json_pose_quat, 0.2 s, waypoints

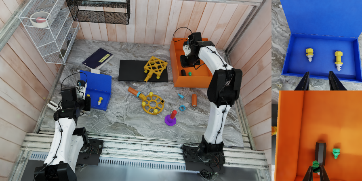R 494 -228 111, 35 5 -94, 18 -98 1, 13. L 227 322 92, 70 -3 -71, -5 -100 0, 29. Camera -186 33 894, 52 3 -85, 7 -100 1
{"right": {"position": [0.494, -0.228, 0.111], "rotation": [0.010, -0.979, -0.091, -0.180], "gripper": 0.013}, "left": {"position": [0.227, 0.322, 0.092], "rotation": [0.008, 0.924, -0.022, 0.381], "gripper": 0.029}}

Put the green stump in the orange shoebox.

{"right": {"position": [0.510, -0.226, 0.093], "rotation": [0.019, -0.975, -0.081, -0.205], "gripper": 0.010}, "left": {"position": [0.226, 0.316, 0.078], "rotation": [0.023, 0.922, -0.062, 0.382]}}
